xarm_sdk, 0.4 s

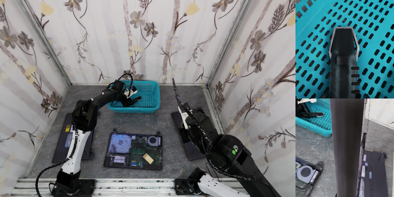R 196 -227 327, 79 13 -60, 31 -92 22, 10. L 553 55 24, 34 -51 -79, -84 -55 -1, 42. Camera -131 -60 885, 64 -1 -77, 0 -100 1
right.set_servo_cartesian([195.6, -227.0, 326.9, 159.8, -50.5, 34.5])
right.set_gripper_position(85)
left.set_servo_cartesian([552.7, 55.5, 24.3, -179.6, -37.9, -57.1])
left.set_gripper_position(377)

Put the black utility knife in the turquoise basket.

right.set_servo_cartesian([195.7, -227.0, 326.8, 159.9, -50.5, 34.5])
right.set_gripper_position(0)
left.set_servo_cartesian([553.1, 55.2, 26.4, -179.8, -37.5, -57.0])
left.set_gripper_position(384)
